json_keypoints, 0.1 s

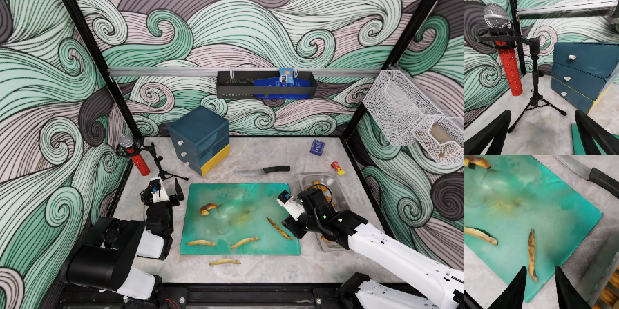R 235 -146 89, 41 33 -85, 66 -75 3, 43. L 354 323 139, 97 25 -5, 25 -97 2, 93. Camera -58 58 799, 65 0 -76, 0 -100 0
{"right": {"points": [185.6, -185.1, 191.6, 214.2, -122.2, 88.6, 255.5, -169.4, 90.3]}, "left": {"points": [237.6, 293.2, 145.3, 367.9, 268.6, 140.0, 339.2, 378.3, 137.8]}}

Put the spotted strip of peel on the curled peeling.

{"right": {"points": [186.0, -176.4, 197.1, 207.3, -113.3, 92.5, 250.3, -158.3, 92.6]}}
